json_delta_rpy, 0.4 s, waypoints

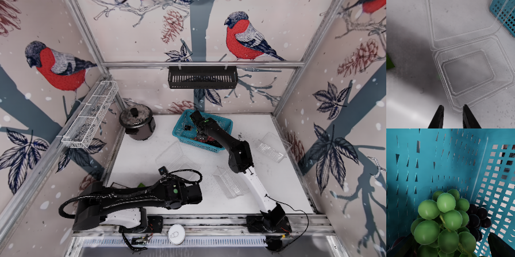R 542 -13 61, 59 -9 -80, 80 -11 60, 81. L 152 148 126, 62 16 -77, 47 -86 20, 19. Camera -126 53 880, 64 0 -77, 0 -100 0

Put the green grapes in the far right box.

{"right": {"position": {"x": 4.0, "y": -12.0, "z": -19.7}, "rotation": {"roll": -1.7, "pitch": 0.7, "yaw": -1.6}, "grip": 0.65}, "left": {"position": {"x": 0.0, "y": 0.1, "z": 0.0}, "rotation": {"roll": 0.1, "pitch": -0.1, "yaw": 0.0}, "grip": 0.22}}
